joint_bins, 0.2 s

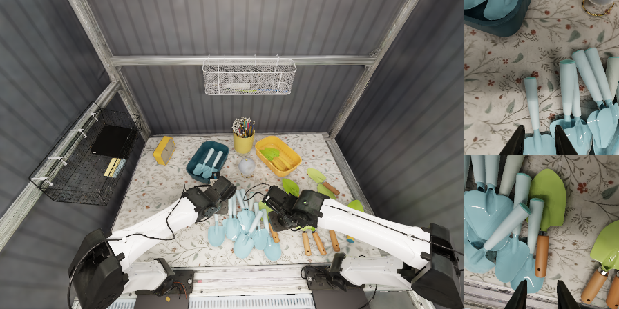R joints 52 78 59 -61 8 40, 170 -113 118, 20 7 -98, 21 -98 -3, 34. L joints -45 80 56 -44 -16 -38, 251 119 116, 44 -6 -90, -8 -100 3, 33. Camera -49 60 799, 63 -1 -78, -2 -100 -1

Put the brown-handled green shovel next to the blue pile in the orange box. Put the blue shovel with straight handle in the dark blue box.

141 125 123 128 131 144 92 117 124 121 126 123 114 93
